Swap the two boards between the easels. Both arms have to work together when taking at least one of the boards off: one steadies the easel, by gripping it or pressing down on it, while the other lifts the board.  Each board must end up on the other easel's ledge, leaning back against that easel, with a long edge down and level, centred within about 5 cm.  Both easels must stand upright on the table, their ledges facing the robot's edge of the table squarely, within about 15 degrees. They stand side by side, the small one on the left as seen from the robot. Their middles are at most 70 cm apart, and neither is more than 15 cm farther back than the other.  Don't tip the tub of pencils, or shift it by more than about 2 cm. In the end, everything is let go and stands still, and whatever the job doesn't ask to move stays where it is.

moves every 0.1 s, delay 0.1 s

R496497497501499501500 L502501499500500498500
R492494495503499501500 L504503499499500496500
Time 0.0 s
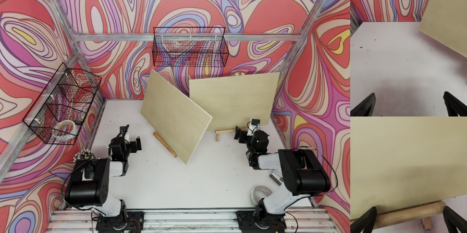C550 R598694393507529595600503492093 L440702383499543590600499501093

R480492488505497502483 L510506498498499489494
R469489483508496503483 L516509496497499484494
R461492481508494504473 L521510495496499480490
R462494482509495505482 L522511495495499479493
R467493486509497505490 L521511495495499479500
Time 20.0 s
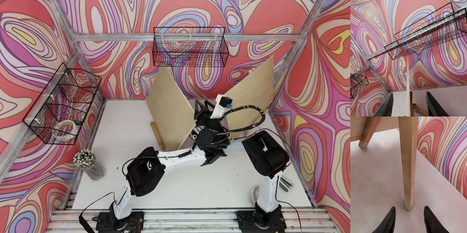C550 R526700401444537574561457567041 L530626377470486594584543533044

L509515501497499505500
L508513502497499504500
L508512502497500504500
L509512502497500504500
L509512502498500504500
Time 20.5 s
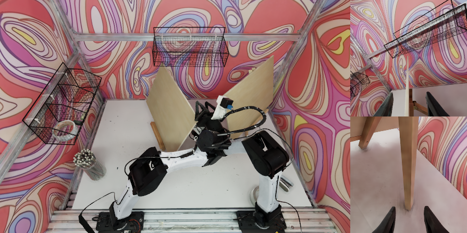C550 R526700401444537574561457567041 L530627376469487594583544534044

L508511502498500504500
L506509502498500503500
L502504501
hold
hold
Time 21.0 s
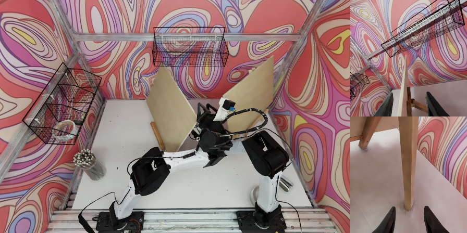C550 R526700401444537574561457567041 L532630377469488594581548533044

hold
hold
R499501502 L496498499
R497502503 L493497498502500497500
R493503509500499501500 L486501497502500496500
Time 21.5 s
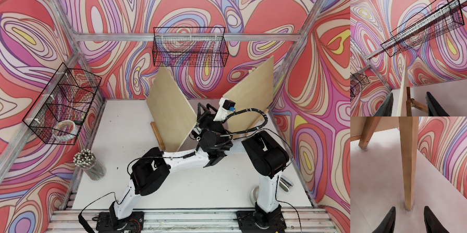C550 R526701401445538574561458567041 L532630377469488594582548533044

R489502514501498502500 L478504496503500495500
R486502519502498502500 L473510497503500494495
R484503520502498502500 L470509498504500492495
R484501518502498502496 L468519501503498492495
R485499516502498502500 L468530506501496494500
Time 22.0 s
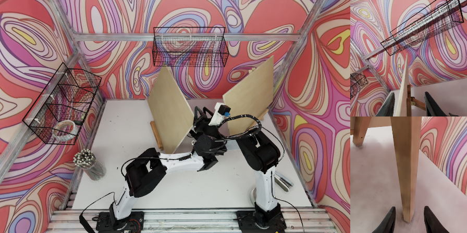C550 R522705407444538574561457567040 L528633374475484595584545530039

R488498511501498502500 L469536509498494495500
R491497507 L469543511495492497500
R494498503 L470546513493490498500
R496498501 L472547513491489499500
R497497501 L474547514489488500500
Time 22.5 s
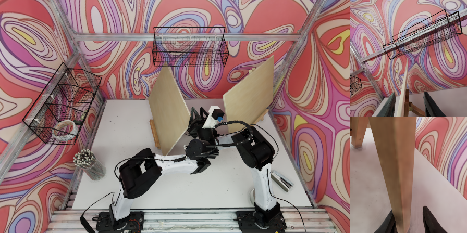C550 R519706410444536574561457567038 L525632373480476595589537528037

R497497502 L475548514488487501500
R497497501500499501463 L475548514487486502462
R497497501500499501463 L476548514486486503462
R502494505502501501482 L478548513486487504484
R502495504502501501482 L481546512486488506500
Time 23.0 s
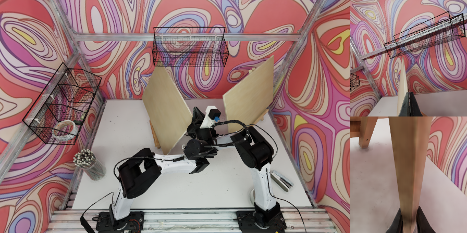C550 R517706409442537572559459569019 L524632374479476595590532528000

R501495504502501501482 L481546512486487507500
R500494503 L481546512486487508500
R500494503 L481544512486487508500
R500495502 L481543511486487508500
R500494502 L481538510486487507500
R500495502 L481534509486487507500
R500495502 L477528505485487507500
R500495502 L475524503484486507500
R500495502 L474521501485486506500
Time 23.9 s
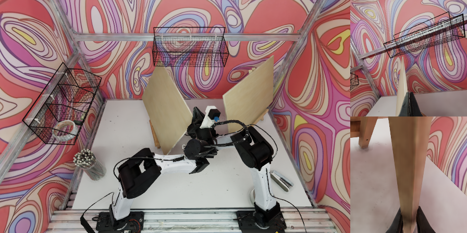C550 R517706409442537572559459569019 L523632374478478595590533528000

R500495502 L473519499486487505500
R500495502 L475517498488489505500
R500495501 L476516498488490505500
R500495502 L478515497489490504500
R500496501 L480515498490491504500
